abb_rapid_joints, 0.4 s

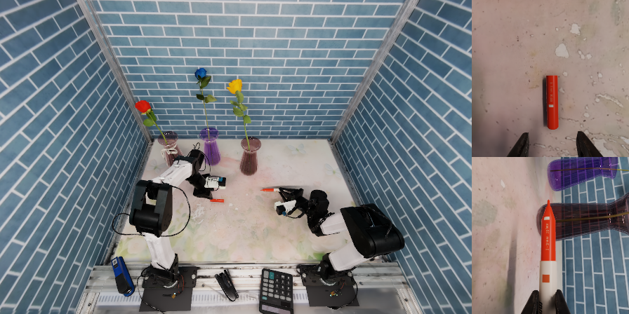R joints 9 91 14 59 -30 -87, 331 -167 90, 73 63 -26, 33 1 95, 14. L joints -12 106 76 -57 25 82, 329 165 73, -4 -42 -91, -100 9 0, 40. Camera -125 65 888, 64 -2 -77, -1 -100 1
T_ROB_R: MoveAbsJ [8.9,90.7,14.2,59.3,-30.4,-86.8], vmax, fine, tool0;
T_ROB_R: g_MoveTo 14.2;
T_ROB_L: MoveAbsJ [-11.7,106.2,76.3,-56.7,25.1,82.1], vmax, fine, tool0;
T_ROB_L: g_MoveTo 40.3;

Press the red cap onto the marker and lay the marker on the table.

T_ROB_R: MoveAbsJ [8.9,90.8,14.0,59.5,-30.3,-86.8], vmax, fine, tool0;
T_ROB_R: g_MoveTo 0.0;
T_ROB_L: MoveAbsJ [-11.6,106.7,76.6,-57.7,25.3,82.2], vmax, fine, tool0;
T_ROB_L: g_MoveTo 39.1;
